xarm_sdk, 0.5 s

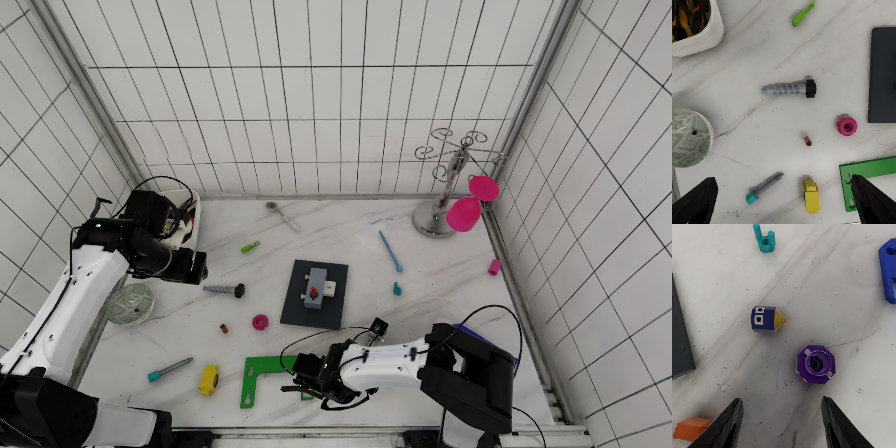R 183 -137 52, 58 -35 -73, -55 -83 -4, 60. L 304 274 231, 34 -4 -94, -13 -99 -1, 94. Camera -126 -65 893, 65 0 -76, 0 -100 -1
right.set_servo_cartesian([182.7, -137.0, 52.1, -177.3, -42.8, -35.3])
right.set_gripper_position(547)
left.set_servo_cartesian([303.9, 274.3, 231.4, -179.6, -19.7, -7.7])
left.set_gripper_position(850)

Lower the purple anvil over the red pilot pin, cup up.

right.set_servo_cartesian([168.3, -162.5, 50.4, -180.7, -39.8, -35.4])
right.set_gripper_position(556)
left.set_servo_cartesian([303.9, 274.4, 231.5, -179.6, -19.8, -7.6])
